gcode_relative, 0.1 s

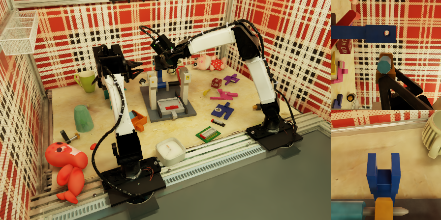R 460 2 178, 85 -12 -51, -14 -99 0, 49. L 476 110 174, 12 -99 0, 0 0 100, 31. Camera -517 394 640, 75 -32 -58, -39 -92 0

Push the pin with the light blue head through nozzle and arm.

T1 G91 G1 X0.0 Y0.0 Z0.0 A0.0 B0.0 C0.0 S6.7
T2 G91 G1 X2.6 Y-5.1 Z-3.4 A-0.4 B0.7 C-0.1 S31.9
